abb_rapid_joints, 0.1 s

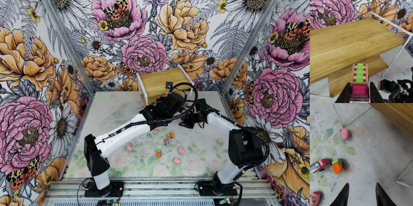R joints 11 98 65 -30 -31 -45, 367 -145 113, 28 57 -77, 90 -44 0, 44. L joints -56 102 105 -36 -43 -24, 359 -33 354, 91 -13 -40, -15 -99 0, 27. Camera -126 42 893, 64 -1 -77, -1 -100 1
T_ROB_R: MoveAbsJ [11.1,97.7,65.0,-30.3,-30.7,-45.2], vmax, fine, tool0;
T_ROB_R: g_MoveTo 43.9;
T_ROB_L: MoveAbsJ [-56.5,101.5,104.8,-36.1,-43.0,-23.9], vmax, fine, tool0;
T_ROB_L: g_MoveTo 26.6;

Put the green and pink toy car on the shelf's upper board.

T_ROB_R: g_MoveTo 43.6;
T_ROB_L: MoveAbsJ [-56.8,109.3,120.3,-49.0,-55.5,-33.2], vmax, fine, tool0;
T_ROB_L: g_MoveTo 22.2;
